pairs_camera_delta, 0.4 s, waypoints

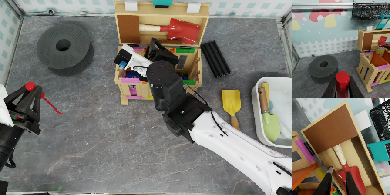R 17 -142 570, -16 -84 52, 47 -53 -71, 26. L -265 -15 477, 28 -85 44, 96 26 -10, 18. Camera 729, -1 -33 -94

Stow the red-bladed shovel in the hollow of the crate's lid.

R: position x=+6 y=+6 z=+16 rotation rx=-6.6 ry=-15.8 rz=+15.4 grip=+1 | L: position x=+0 y=+0 z=+0 rotation rx=+0.0 ry=-0.1 rz=-0.3 grip=-18
